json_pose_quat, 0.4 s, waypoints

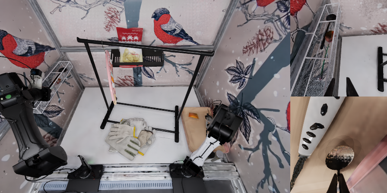R 233 -569 27, -23 -23 -95, 22 -96 18, 6. L 318 466 404, 78 18 -59, 7 -98 -20, 18. Camera -128 -58 873, 65 0 -76, -1 -100 -1
{"right": {"position": [0.233, -0.569, 0.027], "rotation": [0.103, 0.982, 0.098, -0.126], "gripper": 0.006}, "left": {"position": [0.318, 0.466, 0.404], "rotation": [0.108, -0.892, 0.011, -0.438], "gripper": 0.018}}

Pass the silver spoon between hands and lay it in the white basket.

{"right": {"position": [0.235, -0.472, 0.111], "rotation": [0.074, 0.996, -0.007, -0.056], "gripper": 0.000}, "left": {"position": [0.270, 0.315, 0.357], "rotation": [0.047, -0.898, 0.098, -0.427], "gripper": 0.028}}
